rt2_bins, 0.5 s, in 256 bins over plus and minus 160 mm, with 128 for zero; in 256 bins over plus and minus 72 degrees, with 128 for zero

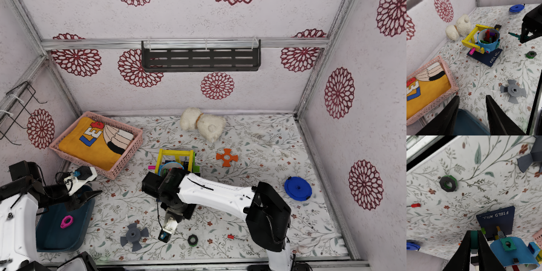R 190 14 122, 17 -4 -98, 41 91 4, 9. L 234 293 220, 54 -58 -61, -83 -50 -25, 45. Camera -136 -55 900, 65 -1 -76, -2 -100 0

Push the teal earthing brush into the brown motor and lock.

0 121 151 117 121 122 146 255 166 110 99 108 129 132 122
